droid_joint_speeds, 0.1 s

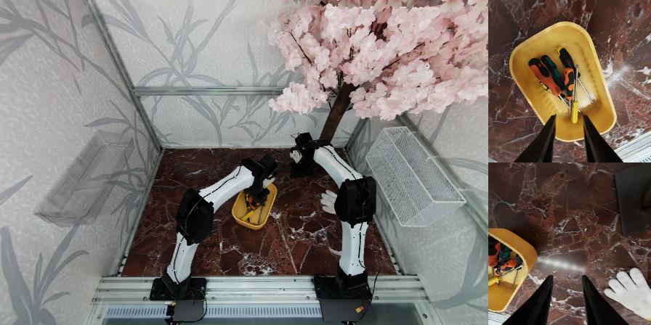R joints 13 123 111 -67 -5 3, 445 -190 122, 15 13 -98, 20 -98 -10, 40. L joints -43 120 108 -68 -4 5, 334 6 128, 17 -8 -98, -73 -68 -7, 38. Camera -115 59 900, 64 0 -77, 0 -100 0

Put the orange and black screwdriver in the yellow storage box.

[0.00, 0.00, 0.00, 0.00, 0.00, 0.00, 0.58, 0.00, 0.03, 0.04, -0.02, 0.00, 0.00, 0.59]
